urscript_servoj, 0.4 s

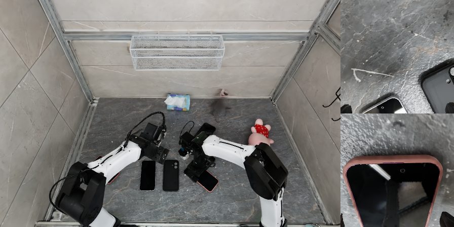R joints 45 116 82 -63 1 -3, 251 -62 29, -7 -8 -99, 73 -69 0, 91. L joints -28 90 59 -34 0 0, 323 141 85, 36 -18 -91, -46 -89 0, 90. Camera -108 68 899, 63 1 -77, 1 -100 0
servoj([0.7771, 2.0231, 1.4378, -1.0942, 0.0095, -0.0438]) # right
rq_move(1) # right
servoj([-0.4811, 1.5722, 1.0254, -0.5989, -0.0065, 0.0026]) # left
rq_move(4) # left

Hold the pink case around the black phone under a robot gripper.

servoj([0.7767, 2.0423, 1.4011, -1.0367, 0.0128, -0.0500]) # right
rq_move(0) # left
